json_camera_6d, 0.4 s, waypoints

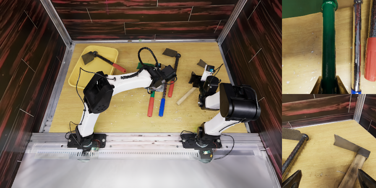R 358 -116 901, 10 -70 71, 99 15 0, 89. L 75 -50 875, 4 0 100, 98 18 -4, 22. Camera 829, -2 -48 -88
{"right": {"position": [0.358, -0.116, 0.901], "rotation": [0.108, -0.702, -0.704, 0.989, 0.149, 0.003], "gripper": 0.089}, "left": {"position": [0.075, -0.050, 0.875], "rotation": [0.180, -0.984, -0.009, 0.983, 0.180, -0.038], "gripper": 0.022}}

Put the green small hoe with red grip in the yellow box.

{"right": {"position": [0.358, -0.116, 0.901], "rotation": [0.108, -0.701, -0.705, 0.989, 0.150, 0.003], "gripper": 0.089}, "left": {"position": [0.011, -0.119, 0.831], "rotation": [-0.065, -0.998, -0.021, 0.998, -0.065, 0.008], "gripper": 0.000}}
